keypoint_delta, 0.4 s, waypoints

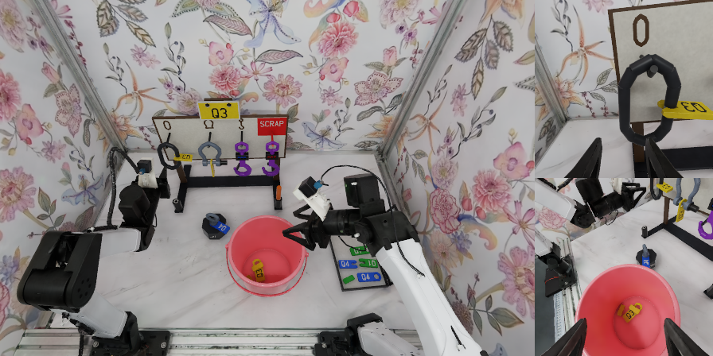R 68 583 344, -83 49 27, 42 24 88, 69. L -345 664 587, -3 1 100, 100 9 3, 42. Camera 880, 1 77 64, 100 -1 0

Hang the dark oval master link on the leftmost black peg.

R500500500498499496502501504 L501494534504499500495499500
